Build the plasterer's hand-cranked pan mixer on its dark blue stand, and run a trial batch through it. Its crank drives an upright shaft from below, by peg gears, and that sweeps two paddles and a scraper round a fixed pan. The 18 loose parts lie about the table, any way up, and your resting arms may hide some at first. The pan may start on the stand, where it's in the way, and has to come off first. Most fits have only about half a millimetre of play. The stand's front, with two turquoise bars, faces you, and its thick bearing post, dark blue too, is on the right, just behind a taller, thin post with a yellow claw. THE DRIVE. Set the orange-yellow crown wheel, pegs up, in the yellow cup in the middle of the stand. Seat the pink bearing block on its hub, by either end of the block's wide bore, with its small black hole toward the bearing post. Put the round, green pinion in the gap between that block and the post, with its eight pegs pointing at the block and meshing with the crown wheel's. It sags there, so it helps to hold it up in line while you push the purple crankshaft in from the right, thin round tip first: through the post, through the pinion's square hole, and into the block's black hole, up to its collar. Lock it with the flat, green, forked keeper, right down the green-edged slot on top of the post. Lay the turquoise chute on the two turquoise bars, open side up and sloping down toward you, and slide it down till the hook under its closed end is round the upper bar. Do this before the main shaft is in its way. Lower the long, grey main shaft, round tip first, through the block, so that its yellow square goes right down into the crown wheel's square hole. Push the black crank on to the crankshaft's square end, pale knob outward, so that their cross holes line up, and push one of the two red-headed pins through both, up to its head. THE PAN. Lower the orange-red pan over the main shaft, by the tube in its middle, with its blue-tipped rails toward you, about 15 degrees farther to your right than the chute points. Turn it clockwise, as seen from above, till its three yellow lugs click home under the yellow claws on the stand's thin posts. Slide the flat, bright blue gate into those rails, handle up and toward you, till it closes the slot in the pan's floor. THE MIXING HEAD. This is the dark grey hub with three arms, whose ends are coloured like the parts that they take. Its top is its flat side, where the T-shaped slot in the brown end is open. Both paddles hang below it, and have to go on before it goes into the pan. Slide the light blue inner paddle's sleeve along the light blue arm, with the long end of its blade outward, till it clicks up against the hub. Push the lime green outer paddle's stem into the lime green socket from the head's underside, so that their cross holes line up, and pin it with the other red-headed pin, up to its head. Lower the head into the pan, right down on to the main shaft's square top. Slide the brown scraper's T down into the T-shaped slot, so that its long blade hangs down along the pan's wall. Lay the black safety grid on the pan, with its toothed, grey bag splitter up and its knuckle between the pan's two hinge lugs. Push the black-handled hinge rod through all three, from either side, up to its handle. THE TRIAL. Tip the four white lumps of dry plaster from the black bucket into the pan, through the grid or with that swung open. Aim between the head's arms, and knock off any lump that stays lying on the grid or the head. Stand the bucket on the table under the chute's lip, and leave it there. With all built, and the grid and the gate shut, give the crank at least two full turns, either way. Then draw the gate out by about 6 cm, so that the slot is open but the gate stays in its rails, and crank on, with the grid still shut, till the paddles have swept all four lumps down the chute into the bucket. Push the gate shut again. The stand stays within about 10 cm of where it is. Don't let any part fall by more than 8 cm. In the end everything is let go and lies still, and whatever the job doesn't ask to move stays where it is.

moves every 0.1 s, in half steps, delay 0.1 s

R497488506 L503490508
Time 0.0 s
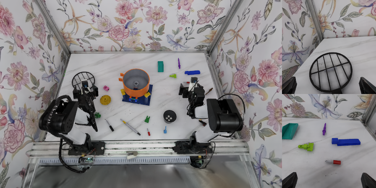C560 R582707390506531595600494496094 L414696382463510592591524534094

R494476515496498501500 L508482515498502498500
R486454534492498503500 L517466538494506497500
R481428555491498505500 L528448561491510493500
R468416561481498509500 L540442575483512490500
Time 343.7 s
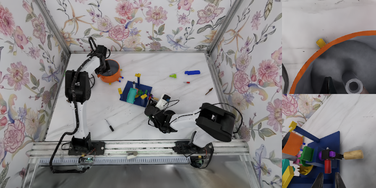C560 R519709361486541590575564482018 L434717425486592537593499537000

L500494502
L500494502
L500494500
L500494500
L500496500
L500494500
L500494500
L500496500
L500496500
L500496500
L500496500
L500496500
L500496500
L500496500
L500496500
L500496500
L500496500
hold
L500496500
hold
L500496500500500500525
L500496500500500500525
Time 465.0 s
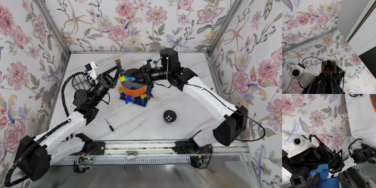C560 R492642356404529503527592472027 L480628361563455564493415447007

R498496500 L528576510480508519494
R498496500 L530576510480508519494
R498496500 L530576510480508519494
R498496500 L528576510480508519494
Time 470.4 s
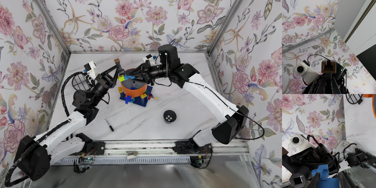C560 R491640356407535506534593484027 L479626361562452562492417444007

R502500500515496508490 L535594518473508524494
R504502503511498519490 L535594518473510524494
R504502501498500518490 L535594518473510524494
R504500499486502514490 L534592516473510524494
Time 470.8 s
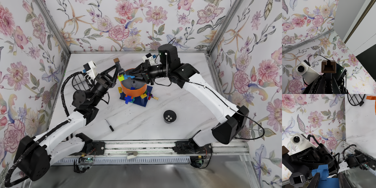C560 R491639356406534507533594488027 L479625361561452563492417444007

R501494496493500505490 L534588514477510521494
R501492494502498498490 L534586514477510521494
R501492494 L534586514477510521494
R501492496 L534588514477510521494
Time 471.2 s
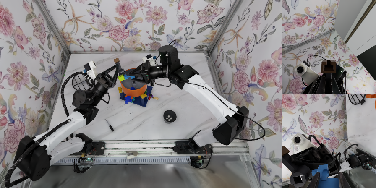C560 R491639356406533507531594485027 L479625361561452563492417445007

R501496496 L534590514475510522494
R501498496 L534592516475510523494
R501498496 L534592516475510523494
R501498496 L534592516475510522494
R501498496 L534592516475510523494
R501498496 L534592516475510523494
R501498496 L534592516473510524494
R501496494504500499490 L534592516473510524494
R499490494499502494490 L534592516473510524494
R497482492495504491490 L534592516473510522494
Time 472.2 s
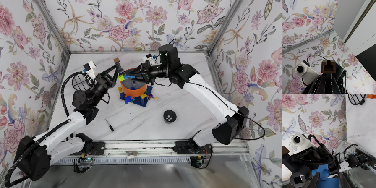C560 R491639356406533507532594487027 L479625360561451562492418444007

R497482494505500491490 L535592518473508524494
R498488498516496496490 L535598522473508524494
R498498502513496510490 L537604523471508526494
R501502504509496521490 L536606526469508526494
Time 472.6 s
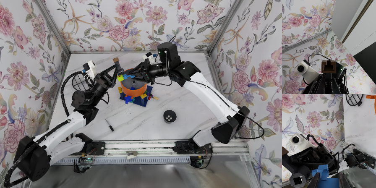C560 R491637355408538508537592488027 L478623359561449561489419443007

R501502504497500521490 L536606526469508526494
R500498502484502516490 L535604524471508526494
R497492496491500507490 L533598520473508524494
R495490495500498500490 L533596518473508524494
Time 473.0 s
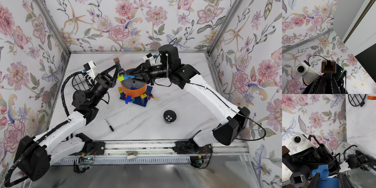C560 R491638355406534509533594487027 L479624360561451562491418444007

R495490495 L533598518473508524494
R496490497 L533598518473508524494
R496492497 L535600520473508526494
R496494497 L535602522471508526494
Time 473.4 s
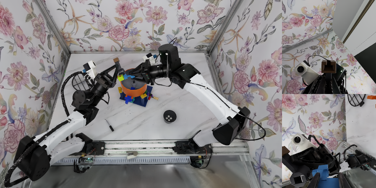C560 R491637355407535509534593487027 L479624360561450561490418443007

R496494499 L535600522471508526494
R496494499 L535602522471508526494
R496494497 L535600522471508526494
R496494499 L533600522471508526494
R499496496502498502490 L535600522471508526494
R501498494504500499490 L535602522471508526494
R499490494499502494490 L535602522471508526494
R497482492494504489490 L535602522471508526494
R497482492505500491490 L533602522471508526494
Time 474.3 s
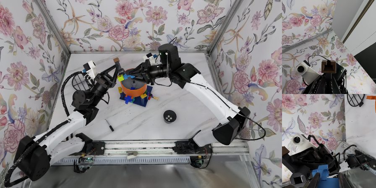C560 R491637355407537509535593487027 L479623359561449561489419443007

R497490496516496496490 L536606526469506528494
R500498500513496510490 L538614527468506530494
R501500504509496521490 L538614529468506530494
R500500502497500521490 L538614529468506530494
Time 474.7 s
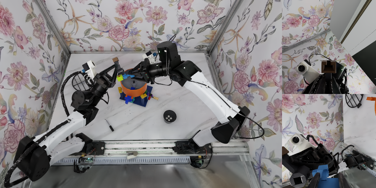C560 R491635354409539510538592490027 L478622359561448560488420442007

R500498500486502516490 L538612527467508529494
R497492496491500507490 L535606524469508526494
R497490494500498500490 L535604524471508526494
R497488494 L535604524471508526494
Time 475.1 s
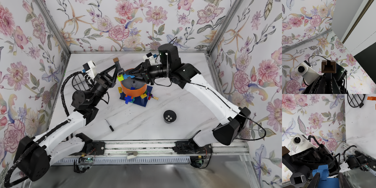C560 R491637355407536510535593488027 L478623359561449561490419443007

R497490494 L535606524471508526494
R497492496 L536608526469508528494
R497494496 L538608525469508528494
R497492496 L538608525469508528494
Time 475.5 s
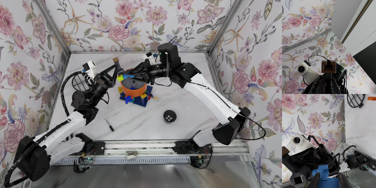C560 R491636355407537510536593489027 L478623359561449560489419442007

R497494496 L538608525469508528494
R497494496 L538608525469508528494
R497494496 L536610526469508528494
R502500500 L536610526469508528494
R506510501502500502490 L536608526469508528494
R508516501 L536608526469508528494
R510524503 L536608526469508528494
R510524503 L538610525469508528494
R510528503 L536608526469508526494
R512530500502500498490 L535604524471508526494
R512534500 L535602522471508526494
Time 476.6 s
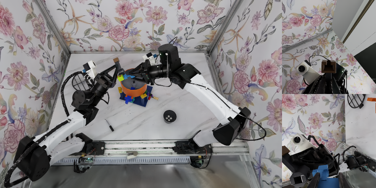C560 R491637355407536510535593490027 L479624360561450561490418443007

R509534495 L533600522471508526494
R507534491 L533600522473508526494
R505532489 L533598520473508524494
R505532489 L531596520473506524494
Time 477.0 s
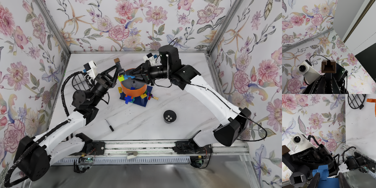C560 R491638355407535511534594491027 L479624360562451561491418444007

R505532489 L531596520473506524494
R505532489 L531596520473506524494
R505532489 L531596520473506524494
R505530489 L531596520473506522494
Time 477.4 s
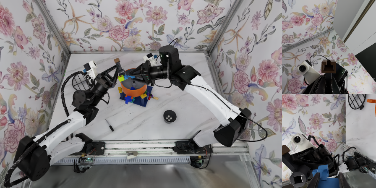C560 R491638355407534511534594491027 L479624360562451561491418444007

R505530489497500494490 L531596520473506522494
R505530489497500494490 L531596520473506522494
R505530489497500494490 L531596520473506522494
R503526490497500494490 L531596520473506522494
R502520488497500494490 L531596520473506524494
R500514488497500494490 L531596520473506522494
R498510488 L531596520473506522494
R498504488 L531596520473506522494
R496500486 L531596522473506524494
R496496488 L531600522471506524494
R494494489 L533602524471506524494
